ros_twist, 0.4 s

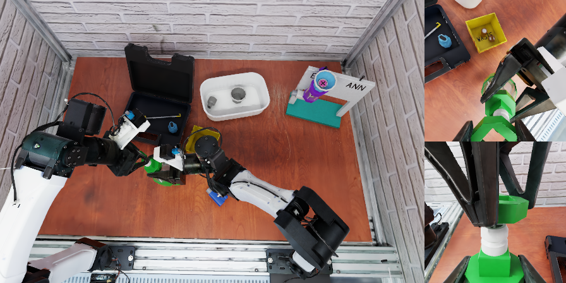R 250 136 196, -4 99 -16, 100 3 -5, 44. L 261 159 258, 19 -48 -85, -66 -71 26, 42. Camera 67 -30 911, 34 0 -94, 2 -100 1

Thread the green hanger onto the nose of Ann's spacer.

right_twist: {linear: {x: 0.000, y: 0.000, z: 0.000}, angular: {x: 0.00, y: 0.00, z: 0.00}}
right_gripper: {position: 0.000}
left_twist: {linear: {x: 0.000, y: 0.000, z: -0.002}, angular: {x: 0.01, y: -0.01, z: -0.01}}
left_gripper: {position: 0.000}
